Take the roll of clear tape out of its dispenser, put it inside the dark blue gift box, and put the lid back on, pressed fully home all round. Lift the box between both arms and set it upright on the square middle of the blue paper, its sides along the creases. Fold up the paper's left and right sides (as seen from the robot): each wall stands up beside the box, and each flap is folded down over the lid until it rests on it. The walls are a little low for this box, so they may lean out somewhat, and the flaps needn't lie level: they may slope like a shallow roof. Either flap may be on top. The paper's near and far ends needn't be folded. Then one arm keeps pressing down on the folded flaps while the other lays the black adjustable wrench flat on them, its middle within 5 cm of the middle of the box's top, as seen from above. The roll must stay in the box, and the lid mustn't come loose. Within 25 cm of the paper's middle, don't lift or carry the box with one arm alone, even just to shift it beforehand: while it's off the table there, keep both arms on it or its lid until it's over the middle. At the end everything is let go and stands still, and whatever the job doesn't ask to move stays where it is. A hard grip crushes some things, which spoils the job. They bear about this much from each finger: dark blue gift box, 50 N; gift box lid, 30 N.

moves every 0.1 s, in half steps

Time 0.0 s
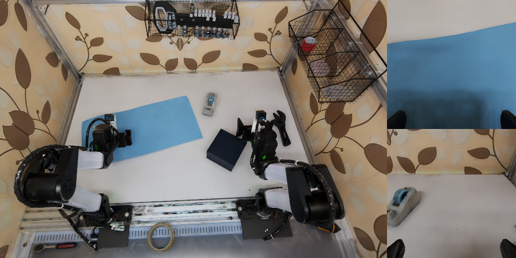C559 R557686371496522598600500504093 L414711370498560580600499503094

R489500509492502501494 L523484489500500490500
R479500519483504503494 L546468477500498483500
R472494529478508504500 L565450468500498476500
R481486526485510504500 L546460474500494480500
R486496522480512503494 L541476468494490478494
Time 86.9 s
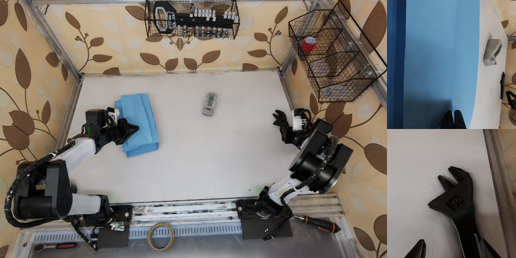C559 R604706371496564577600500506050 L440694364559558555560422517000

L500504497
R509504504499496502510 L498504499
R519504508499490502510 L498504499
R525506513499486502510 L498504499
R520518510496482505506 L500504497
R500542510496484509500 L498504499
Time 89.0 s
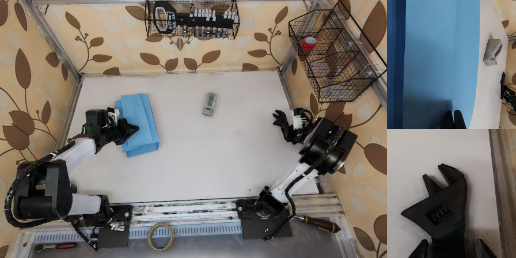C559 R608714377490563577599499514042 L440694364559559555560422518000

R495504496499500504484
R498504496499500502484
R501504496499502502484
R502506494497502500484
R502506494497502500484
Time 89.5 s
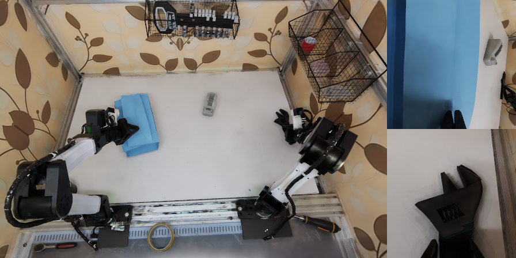C559 R608714378489562577599500515027 L440694364559559555560422518000

R502506494497502500492
R504506495497502500492
R503492500498502499492
R503480502501500498490
R496452505504500498490
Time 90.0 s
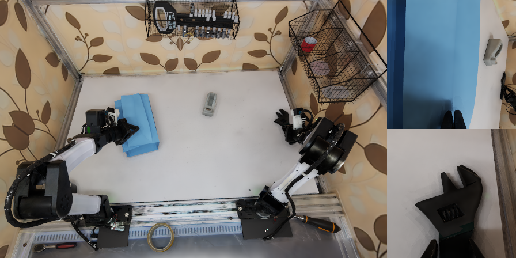C559 R608714377488563577599500515027 L440694364559559555560422518000

R490426507505500496490
R491428509506500495490
R498434516510498493490
R506446522514498491490
R511452523514498491490
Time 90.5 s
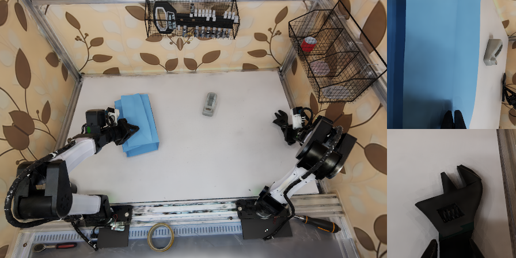C559 R605711375487566574599504514027 L440694364559559555560422518000

R513448527517498490490
R513446527518498488490
R513448527518498488490
R511452525515498489490
R510468520513498492490
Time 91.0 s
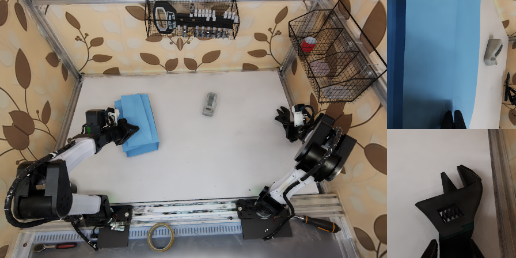C559 R606706377490563577599500514027 L440694364559559555560422518000

R505484511508498496490
R500496503
hold
R496502499
hold
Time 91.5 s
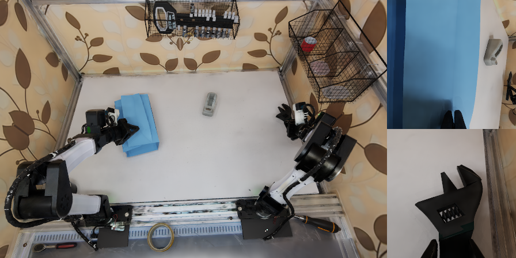C559 R607704379490561579599498514027 L440694364559559555560422518000

R497502498
R497504498
R497504498
R500504497
R500506497
R500506497
R470500491499496502490
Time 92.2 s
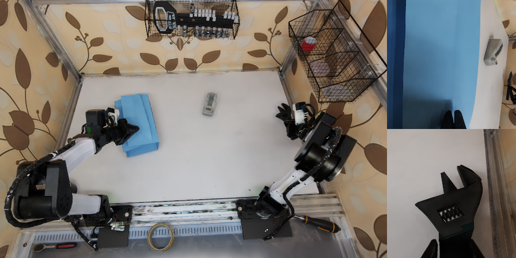C559 R607704379490560579599498515027 L440694364559559555560422518000

R441494487499494502490
R414488482497492500490
R434488489
R444488489498498499490
R446496483496500499490
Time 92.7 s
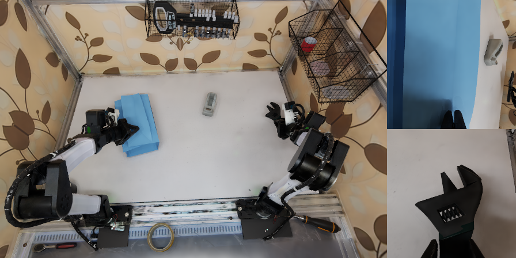C559 R592701377483559579597498523027 L440694364559559555560422518000

R430498477493500500490
R445498485494500498490
R449496485494502498490
R448500482491504499490
R431500480488500499490
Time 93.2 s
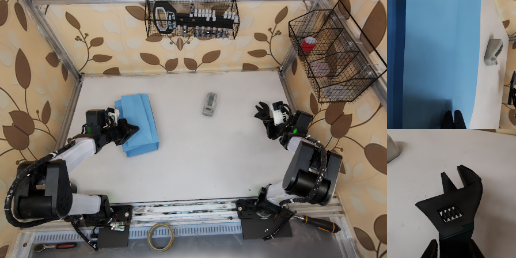C559 R578697375478558579596497529027 L440694364559559555560422518000

R450504484490502500490
R455504484491504499490
R451506482490504497490
R435502480490500497490
R455502484490502497490
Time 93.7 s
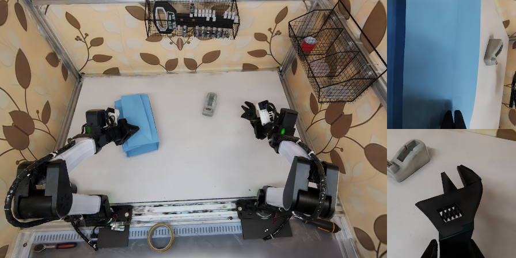C559 R562693373470557576593498537027 L440694364559559555560422518000

R459502488490504497490
R457502488488504496490
R438494490491500496490
R460492493494502495490
R464484501496504495490
